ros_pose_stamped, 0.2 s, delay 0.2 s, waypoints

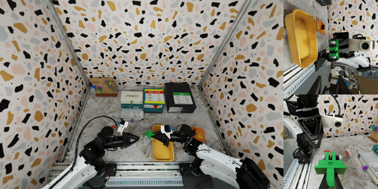R 151 -24 210, 10 99 -8, 99 -11 -5, 11. L 124 73 228, 22 -93 -29, -3 -31 95, 27. Camera -100 59 905, 63 -2 -78, -1 -100 2
right_pose: {position: {x: 0.1512, y: -0.0237, z: 0.2096}, orientation: {x: -0.557, y: -0.478, z: -0.493, w: 0.468}}
right_gripper: {position: 0.0105}
left_pose: {position: {x: 0.1236, y: 0.0734, z: 0.2281}, orientation: {x: 0.802, y: 0.053, z: 0.095, w: 0.587}}
left_gripper: {position: 0.0274}

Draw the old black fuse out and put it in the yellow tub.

right_pose: {position: {x: 0.1372, y: -0.0276, z: 0.2116}, orientation: {x: -0.523, y: -0.503, z: -0.493, w: 0.480}}
right_gripper: {position: 0.0000}
left_pose: {position: {x: 0.1155, y: 0.0594, z: 0.2301}, orientation: {x: 0.787, y: 0.044, z: 0.058, w: 0.612}}
left_gripper: {position: 0.0275}
